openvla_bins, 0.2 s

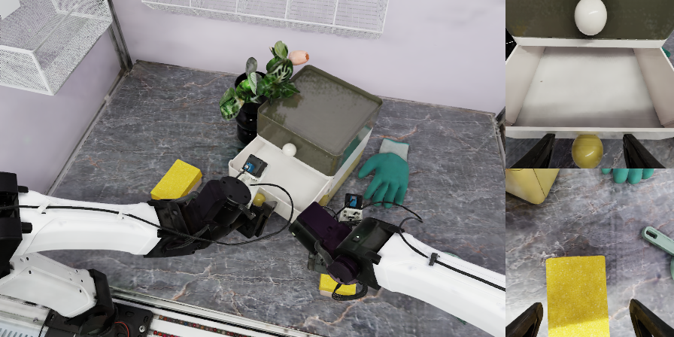R 183 173 721, 23 16 96, 96 13 -25, 80. L 13 60 752, 53 -24 81, 78 50 -37, 60. Camera 765, 1 -58 -81

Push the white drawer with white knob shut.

125 111 109 135 125 129 234 138 120 143 138 133 125 173
